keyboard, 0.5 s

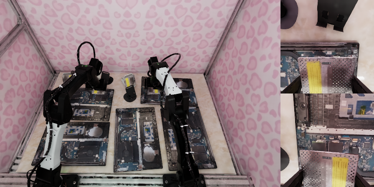R 99 805 667, -2 97 22, 100 3 -2, 78. L -254 805 662, 2 95 30, 100 -1 -4, 79. Camera 882, 1 79 62, 100 -2 0

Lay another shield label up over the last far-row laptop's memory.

R> a2 f6 w1 x11 L> d2 f13 s3 k1 x11
